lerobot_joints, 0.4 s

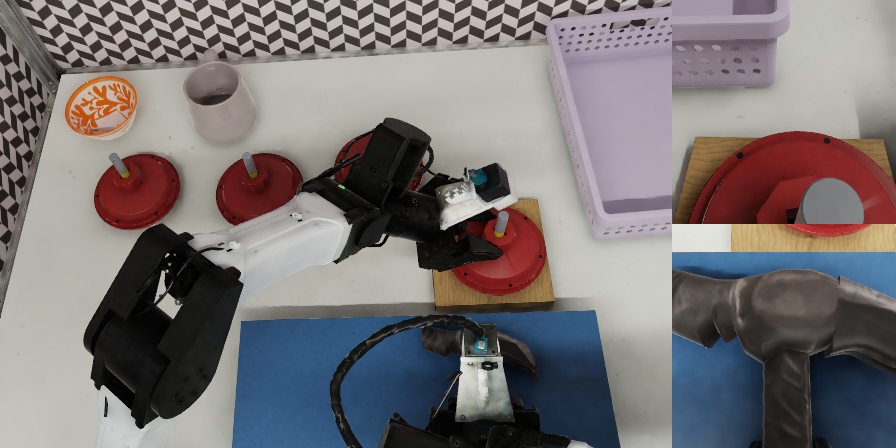R joints 74 83 51 -49 37 68, 171 -81 99, 61 -5 -79, 3 -100 8, 19. L joints -36 127 88 -6 39 32, 386 -101 76, 7 -83 -55, -99 -10 3, 50. Camera -3 -6 847, 46 11 -88, 6 -99 -10
{"right_j1.pos": 74.0, "right_j2.pos": 82.9, "right_j3.pos": 51.1, "right_j4.pos": -48.7, "right_j5.pos": 37.5, "right_j6.pos": 67.8, "right_grip.pos": 20, "left_j1.pos": -35.9, "left_j2.pos": 127.2, "left_j3.pos": 88.1, "left_j4.pos": -6.4, "left_j5.pos": 39.2, "left_j6.pos": 31.6, "left_grip.pos": 53}

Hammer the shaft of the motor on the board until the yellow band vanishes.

{"right_j1.pos": 71.9, "right_j2.pos": 81.4, "right_j3.pos": 58.2, "right_j4.pos": -55.5, "right_j5.pos": 45.4, "right_j6.pos": 57.7, "right_grip.pos": 0, "left_j1.pos": -31.3, "left_j2.pos": 122.9, "left_j3.pos": 81.2, "left_j4.pos": -3.9, "left_j5.pos": 43.7, "left_j6.pos": 27.4, "left_grip.pos": 54}
